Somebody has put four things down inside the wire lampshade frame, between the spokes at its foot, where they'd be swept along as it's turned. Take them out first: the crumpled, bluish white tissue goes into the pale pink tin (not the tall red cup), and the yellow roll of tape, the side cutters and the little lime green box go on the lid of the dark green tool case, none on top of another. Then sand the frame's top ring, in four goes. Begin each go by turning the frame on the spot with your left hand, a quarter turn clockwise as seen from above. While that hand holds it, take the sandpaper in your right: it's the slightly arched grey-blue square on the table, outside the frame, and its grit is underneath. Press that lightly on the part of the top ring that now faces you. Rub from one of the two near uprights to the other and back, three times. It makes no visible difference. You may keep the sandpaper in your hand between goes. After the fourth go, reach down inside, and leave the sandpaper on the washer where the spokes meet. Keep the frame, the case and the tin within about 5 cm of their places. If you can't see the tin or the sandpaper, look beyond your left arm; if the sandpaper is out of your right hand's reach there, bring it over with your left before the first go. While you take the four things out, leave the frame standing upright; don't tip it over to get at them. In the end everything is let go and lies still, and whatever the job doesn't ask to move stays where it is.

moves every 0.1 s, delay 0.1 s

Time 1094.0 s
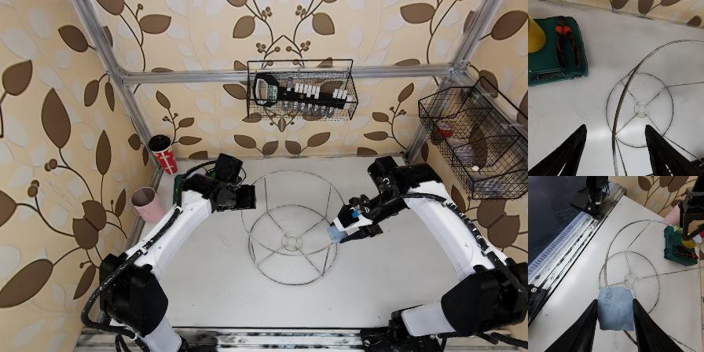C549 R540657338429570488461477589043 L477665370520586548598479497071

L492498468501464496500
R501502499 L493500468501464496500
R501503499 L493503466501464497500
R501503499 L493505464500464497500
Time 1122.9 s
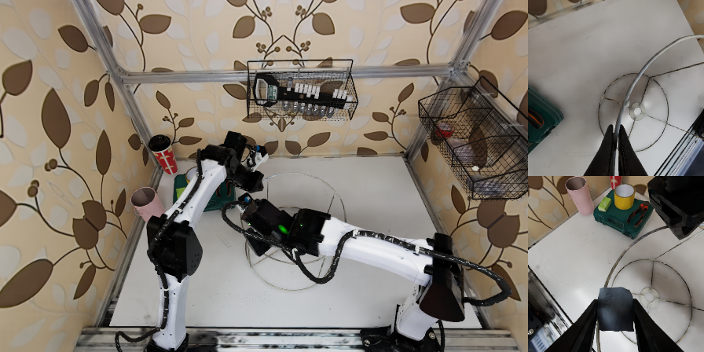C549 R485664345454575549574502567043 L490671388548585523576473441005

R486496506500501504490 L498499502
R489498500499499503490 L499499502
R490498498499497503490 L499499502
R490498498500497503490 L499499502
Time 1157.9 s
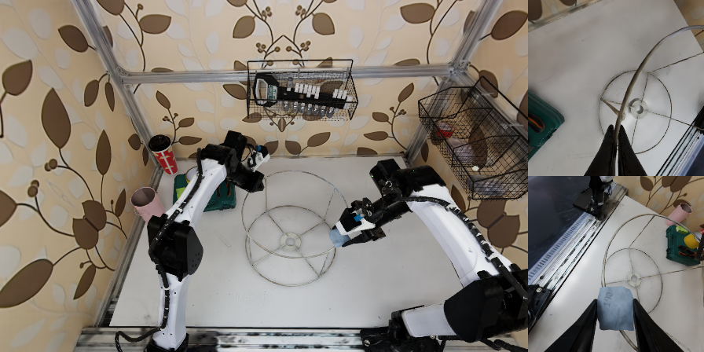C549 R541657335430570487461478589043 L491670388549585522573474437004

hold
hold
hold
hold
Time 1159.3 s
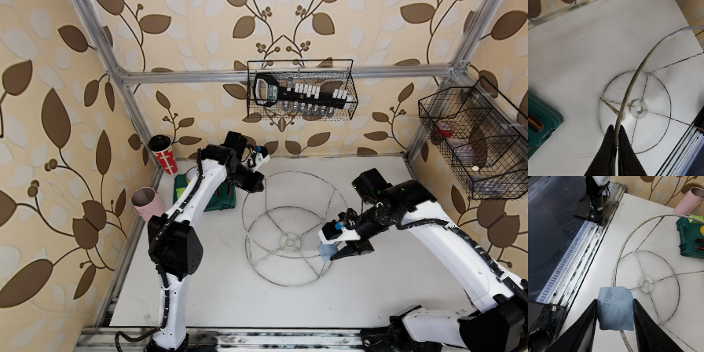C549 R532660326433573485470493595043 L491671387549585521574473438004

R498504503501506499490
R499503503501504500490
R499503503502502500490
R499503502
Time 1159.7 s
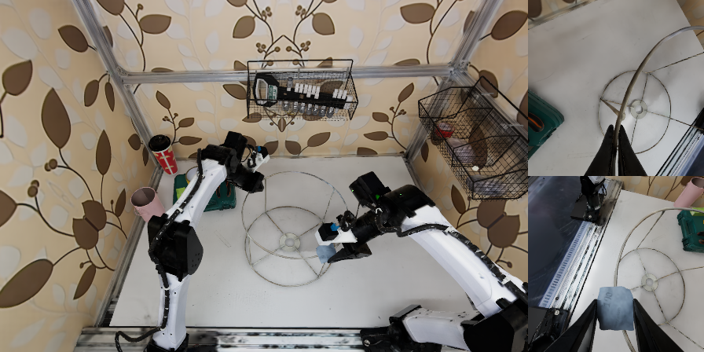C549 R532661326433573486474495596043 L491671388548585521574474438004

R499505502 L500498500
R499506502503502501490 L501498500
R499505502 L501498499
R499503502 L501498499
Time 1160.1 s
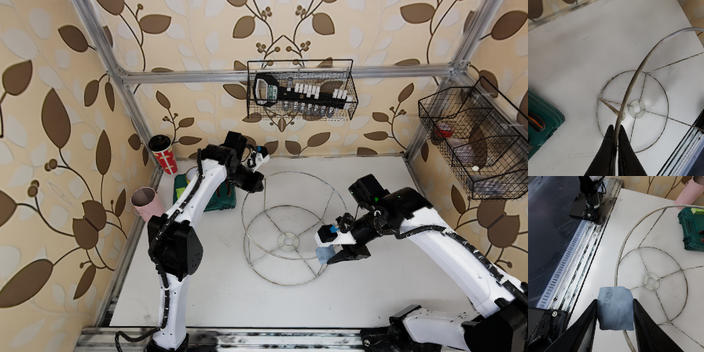C549 R532664326433573487474494596043 L491671388548585522574474438004

R499500502
R499499502
R499499502
hold
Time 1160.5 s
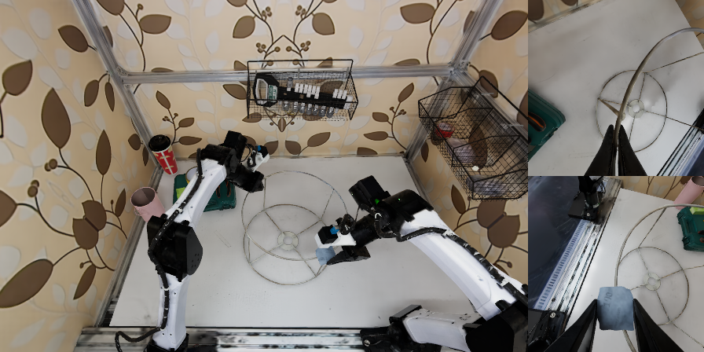C549 R532664326433573487475494597043 L491670388548585522574474438004

R492501503498508499490
R484502506495516498490
R474501507495521500490
R468500509496523501490
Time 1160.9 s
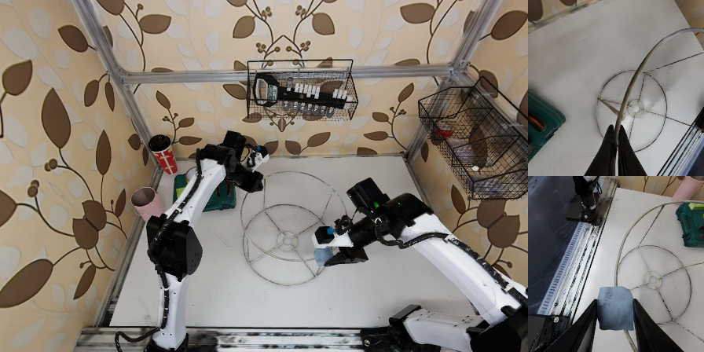C549 R530664325433573490481497598043 L490670388549585522573474437004

R465499510498523503490
R463498510499522505490 L502501501
R462498512500522506490 L503501501
R462497515501522507490 L503501500
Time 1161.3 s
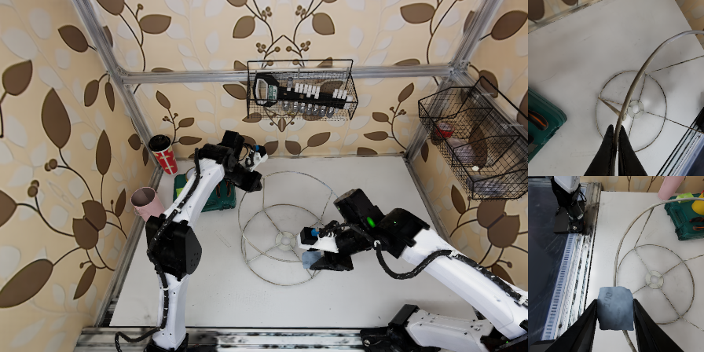C549 R521664323432573500499499600043 L489670388549585522573474437005

R462497517502522507490 L503502499
R463496520503522507490 L503502499
R462495522503522506490 L503503497
R462493523503522505490 L503503497
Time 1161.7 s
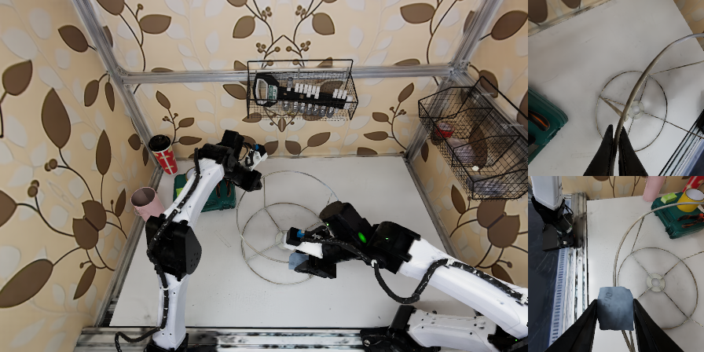C549 R512664323431572513518500598043 L489670389549584523573475437006

R461492525503522505490 L503503496
R458491527504521505490 L502504495496499501495
R459490529504521506490 L502505494496499501495
R462487529504521506490 L502505495497499501495
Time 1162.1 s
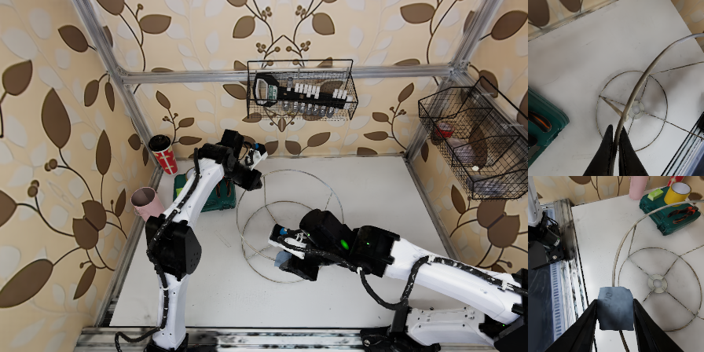C549 R504665324435573522532500595043 L489669389549584524573475437006

R464487531504521506490 L502508494495499501495
R467488531503522505490 L503508493495500501495
R468488534502523505490 L502508493496501501495
R468489537502524505490 L502508494496501501495
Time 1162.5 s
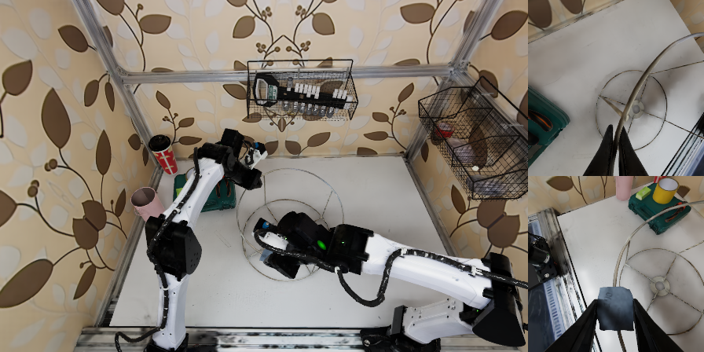C549 R496665327440575529546502589043 L489668390549584525574476437006

R467488543503525506490 L503508494496499500495
R473488542503526505490 L503508495497501500495
R483490534504520504490 L502508495497502501495
R487491531503518503490 L501506497
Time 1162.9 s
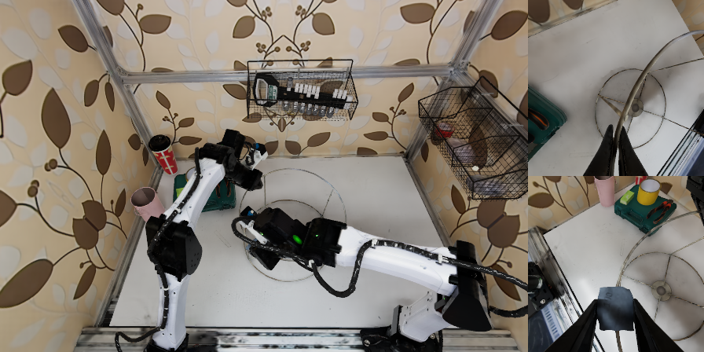C549 R487664335446574539562504579043 L490669388549584523575474439005

R489493529503515503490 L498505500
R486494530503515502490 L497505502
R489496525502511502490 L497504504
R491496523502510501490 L497504504
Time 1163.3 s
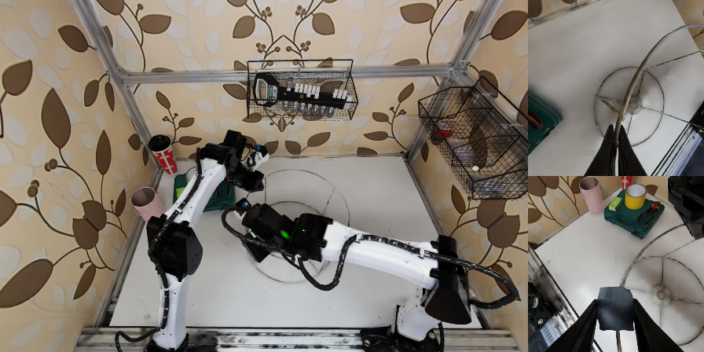C549 R483663340450574545570505571043 L491669387549585521574472439004

R493497522503508501490 L497503504
R492496523503507501490 L497503504
R493496521503506502490 L497503503
R494497517502504501490 L497502503
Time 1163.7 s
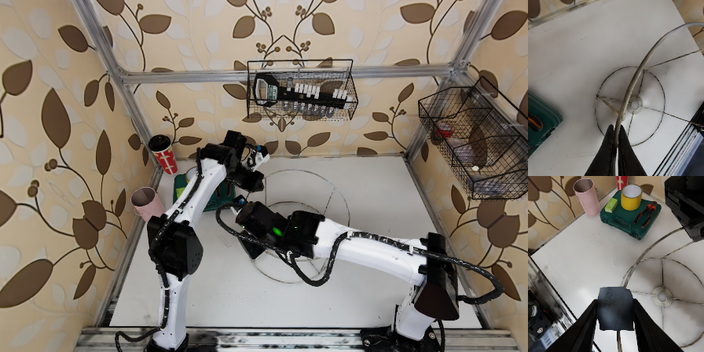C549 R481664342452574546573505568043 L491670387549585520573472438004

R496499511501502500490 L497500503
R497499510 L497500502
R497499510 L497500502
R497499510 L498500502
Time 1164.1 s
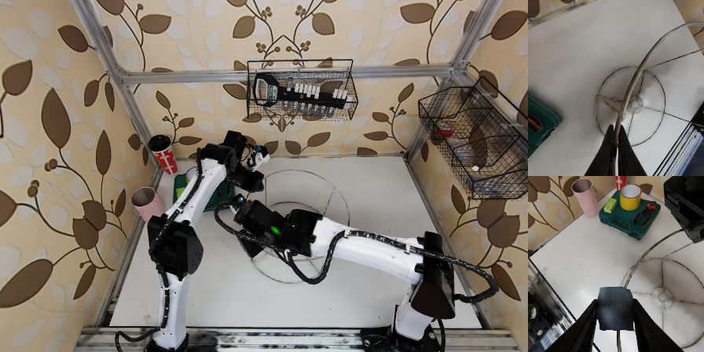C549 R480664343452575546574505568043 L491670387549585520573472438004

R497500510 L498500502
R497500510 L498500502
R500500500500500500490
R500500500
hold
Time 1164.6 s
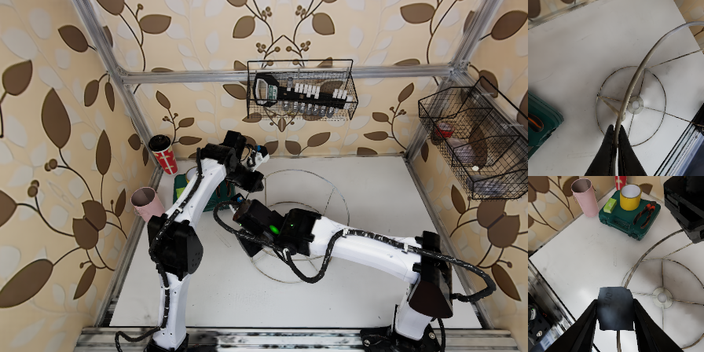C549 R480664343452575546574505567043 L491670387549585521573473438004

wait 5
R508509489498495497490
R515518479496490493490
R519524473494487491490
R524521468491482486490
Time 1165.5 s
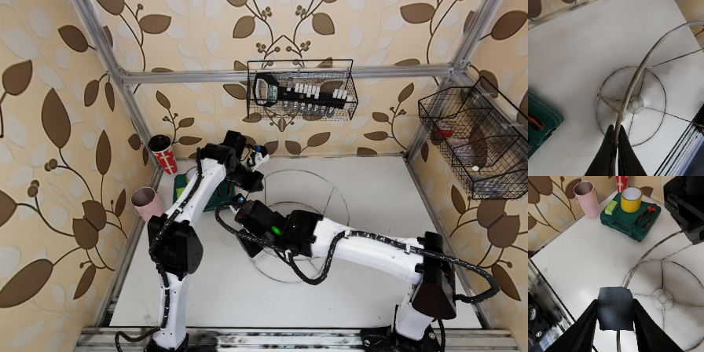C549 R480664343450573546572506569043 L491670387549585520574473438004

R528520464487478480490
R529517463487474476490 L499499502
R531514463487471475490 L498499503
R530513464490471478490 L498498503
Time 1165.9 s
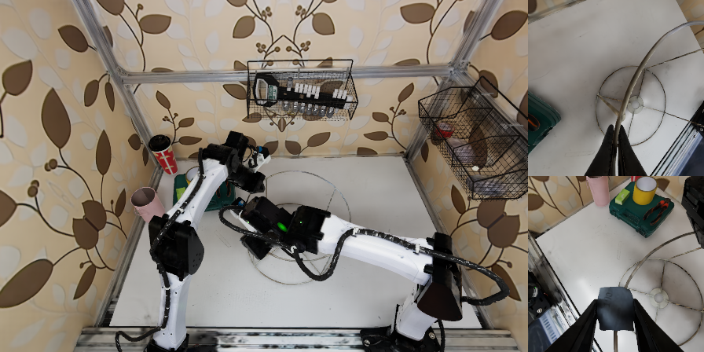C549 R484664339451579535561502579043 L492671386548585519574472438004

R529512466492472483490 L499498503
R530512467494476487490 L499498503
R534511465494478489490 L499498503
R533511467494484490490 L499498503
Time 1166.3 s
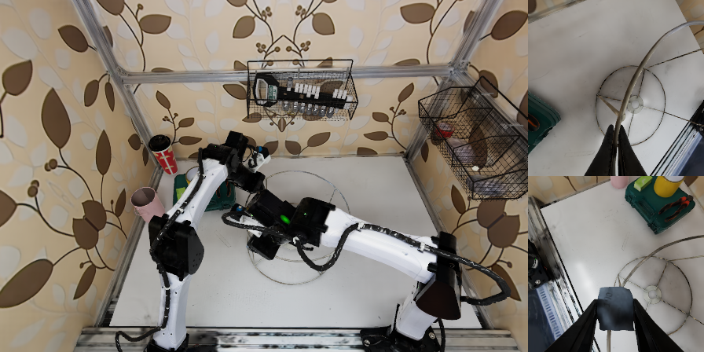C549 R488664336452584525543498590043 L492670386549585519573472438004

R532510470494486491490 L498499503
R528510474494488493490 L499499502
R527510476495489493490 L499500502
R526509477494490493490
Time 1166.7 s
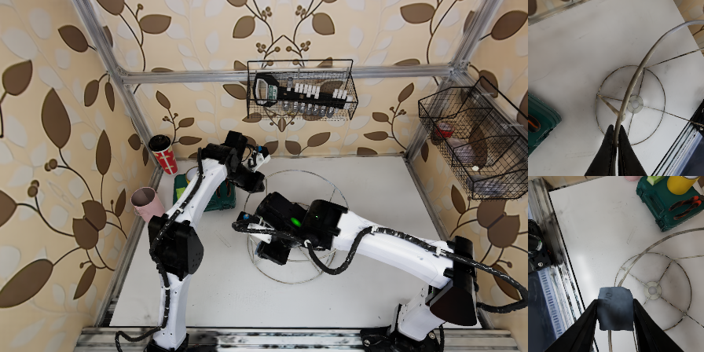C549 R493664332452585520534497594043 L491670387549585519573472438004

R523509479494492493490
R522509480494493494490
R523510481495494494490
R525510481495494493490
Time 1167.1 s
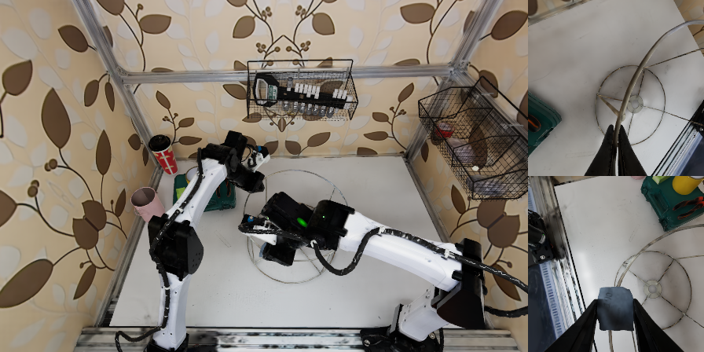C549 R495664330451585518529497596043 L491670387549585520573472438004

R523509482495495493490
R520509484495496493490
R517509485495497494490
R516509485495497494490
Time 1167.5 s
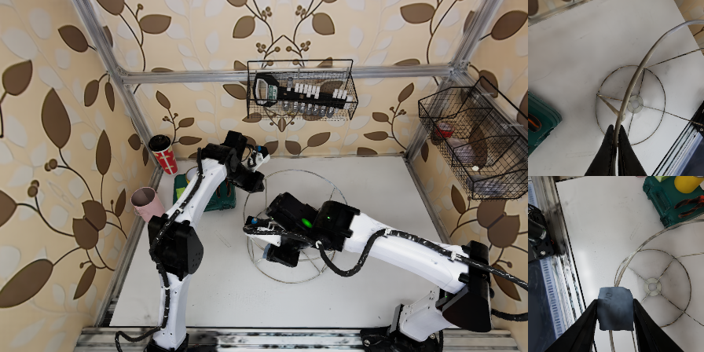C549 R497664330452586517528496596043 L491670387549585520573472438004

R516509485495497494490
R516509485495497494490
R515509486495497494490
R513509488495498494490
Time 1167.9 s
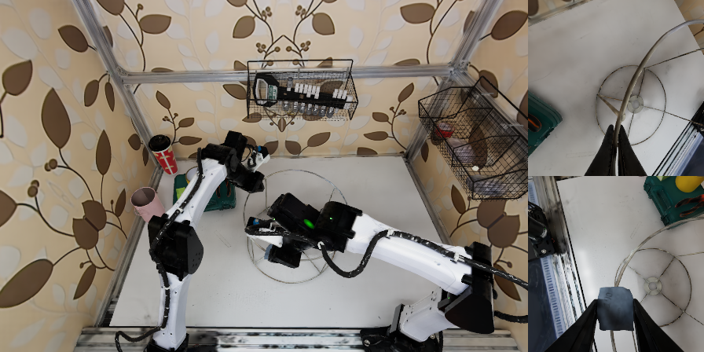C549 R499664328452586516527497596043 L491671387549585520573472438004

R509508491496498495490
R508508492496499495490
R508508493496499495490
R508508494497500495490
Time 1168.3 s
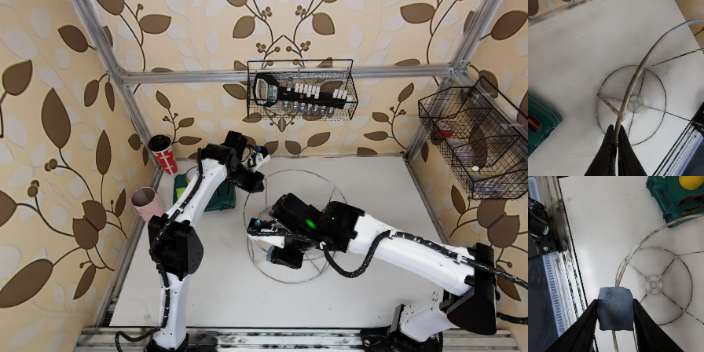C549 R499664328452586515526497597043 L491671387549585520573472438004

R508508494497500495490
R513506492497495495490
R518505490497489495490
R525506488498485496490
R529506486498483497490
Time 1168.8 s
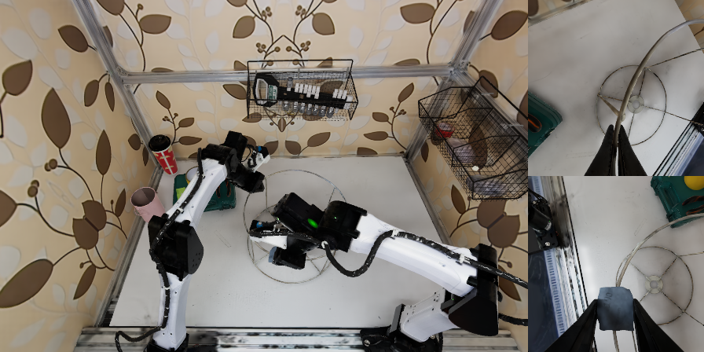C549 R502664327452587512521497598043 L491671387549585520573473438004

R531507487499483498490
R530507488500483497490
R529506490501484497490
R529506492501484497490
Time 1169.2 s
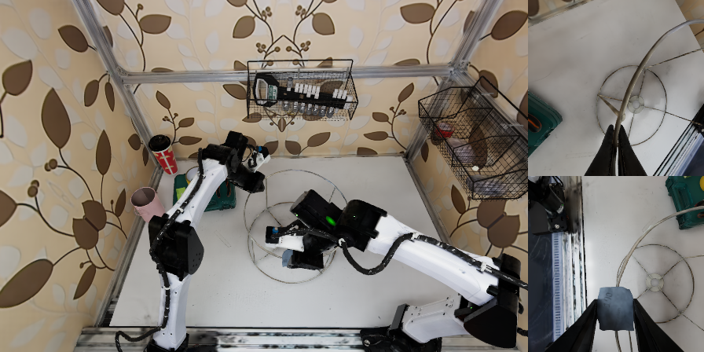C549 R510664324450586505506497600043 L491671387548585520574473438004

R530506495501485497490
R530505496502485497490
R529504498502484498490
R529504499503484499490
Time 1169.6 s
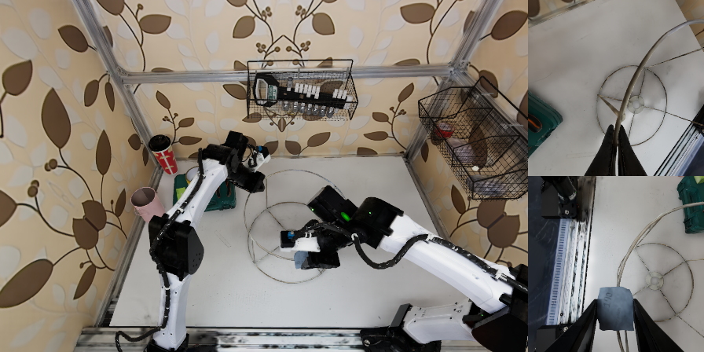C549 R518664324449586499492496600043 L491671387548585521574473438004

R529504502503484501490
R528503504504485503490
R525502507504486505490
R521502509504488505490
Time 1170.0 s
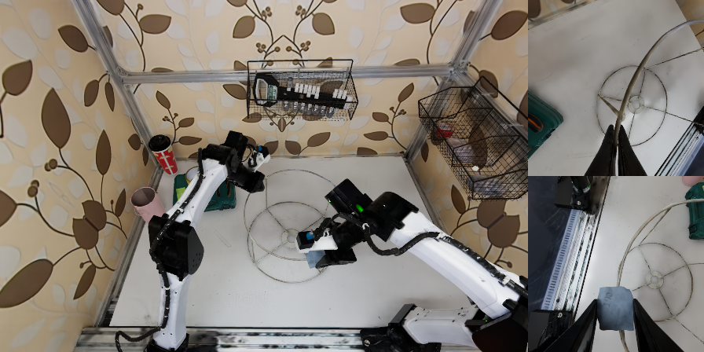C549 R526665324445583492479495598043 L491671387548585521574473438004

R516502509504490505490 L500499498
R512501510504492504490 L501499498
R508502511504494503490 L501499498
R506502513504496502490 L501499498
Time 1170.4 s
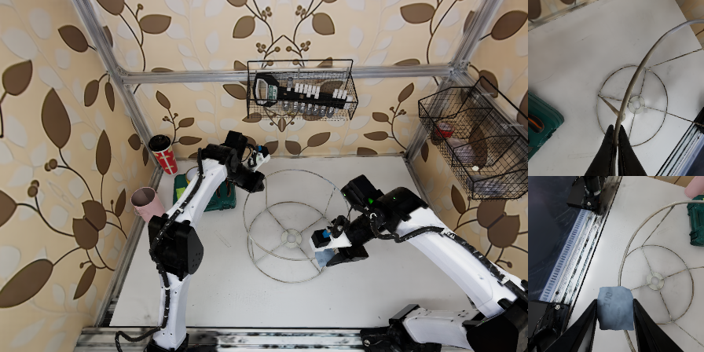C549 R532665325441580487472495596043 L491671388548585521573474437004

R505502515505497502490 L501499498
R506502517505498501490 L501499498
R506502517506499500490 L501499498
R503502517506500499490 L501499498
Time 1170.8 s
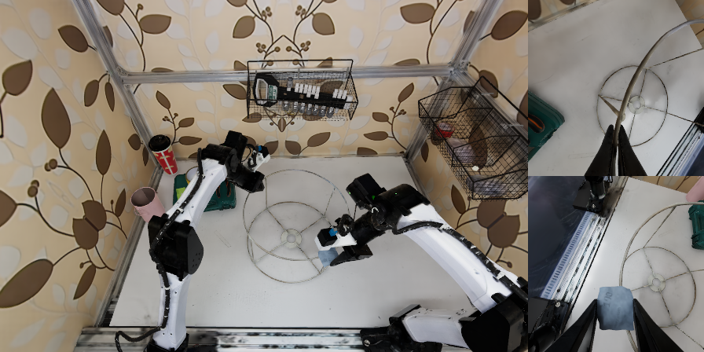C549 R534665325439577483469496595043 L491671388548585521573474437004

R502502517507501498490 L501499498
R501502517507502498490
R501502517506502498490
R501502517506502498490
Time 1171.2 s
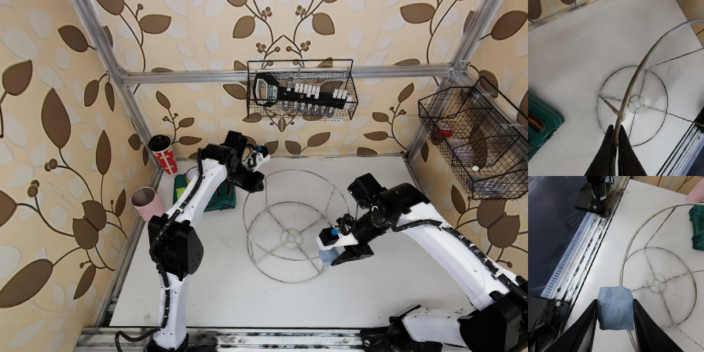C549 R534665325438577482468496595043 L491671388548585521573474437004

R501501517507502498490
R500501516507502498490
R500501516507502498490 L501500498
R500500515507502498490 L501501498
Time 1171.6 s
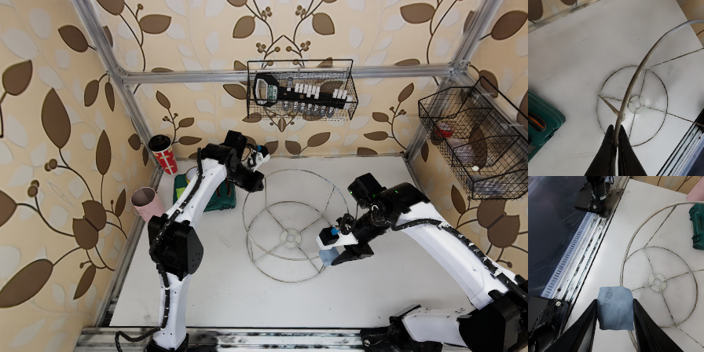C549 R534665326438577482468496595043 L491670388548585522574475437004

R500501513506501498490 L502501497
R500501510505501499490 L503501496
R500501508504501499490 L504501496
R500501508503501499490 L503501496
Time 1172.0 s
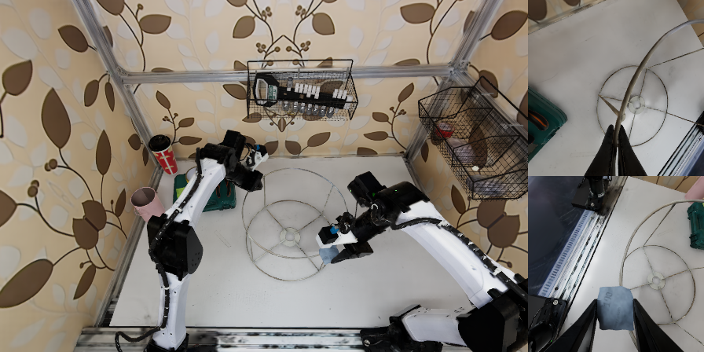C549 R534665327439578484468494595043 L490670389547585523574475438004

R500501506503501499490 L503501496
R500501506 L503501496
R500501506 L503501496
R500501506 L503501496
R500501506 L503501496
R500501506 L503501496
R500501506 L503501496
R500500506 L502501496
R500500506 L502501497
R500501506 L502501497
R500500506 L502501497
R500500506 L502501497
R500500506 L502501497
R500500506 L502501497
R486497502499508503490 L502501497
R471494499495514507490 L502501497
R464494501495522509490 L502501498
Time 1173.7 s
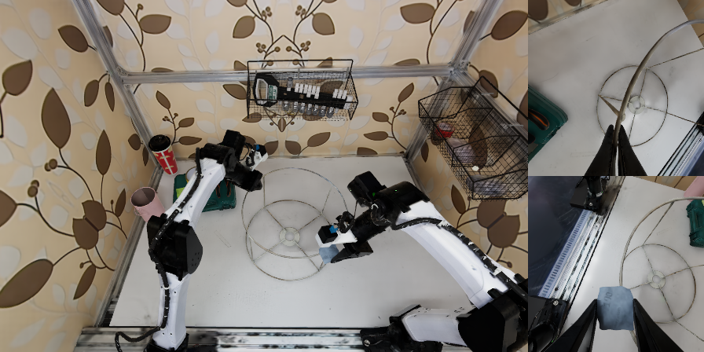C549 R534665327439578485472496596043 L489670389547585523574475438004

R460495505496525512490 L502501498
R460495508497526512490 L501501499498497499496
R459494509498526511490 L501501500497496499496
R455493506499522511490 L501501500498495499496
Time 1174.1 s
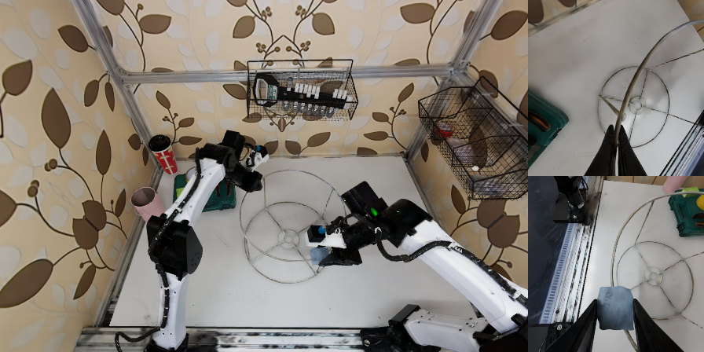C549 R527665326435576499495497600043 L489670388548585521572476435004

R455492505499520512490 L502499500498495498496
R457492506499519511490 L502499501498495498496
R460492506500520511490 L502498502498494498496
R461491506500519510490 L501497503498494498496
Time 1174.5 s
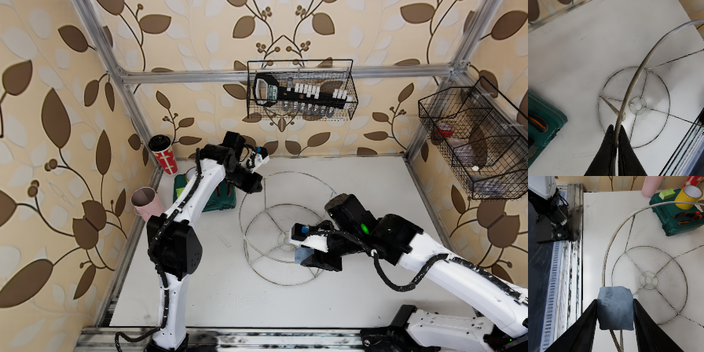C549 R517664326434574512514496599043 L490671387548585520571476434005

R462490506500519509490 L500497504498493499496
R462490508499518508490 L499497505499493499496
R461490510499517507490 L497497506500493499496
R461489513499517507490 L497497507500494499496
